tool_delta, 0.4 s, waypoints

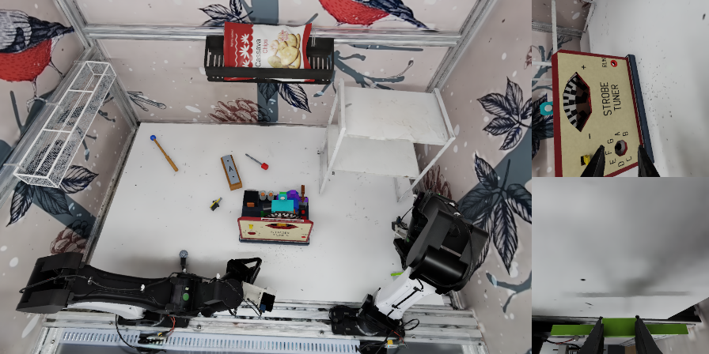R 440 895 249, 5 90 -44, 99 0 11, 25. L -25 808 227, 62 48 62, -17 85 -50, 26. Camera 932, 0 84 54, 100 0 0

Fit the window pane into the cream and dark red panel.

R490394396498549506475 L500500500500500500499
